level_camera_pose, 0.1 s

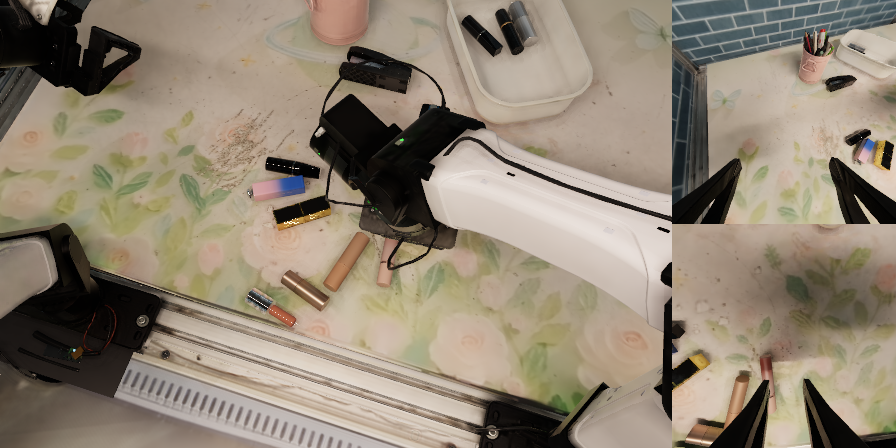R 95 618 282, 20 93 31, 95 -11 -28, 36. L -273 507 464, 48 63 61, 80 -1 -61, 92. Camera 694, 0 91 40, 100 0 0
R524655320520593531595489472036 L432627366548563561580499439092

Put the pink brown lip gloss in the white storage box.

R517655312511590541597498477036
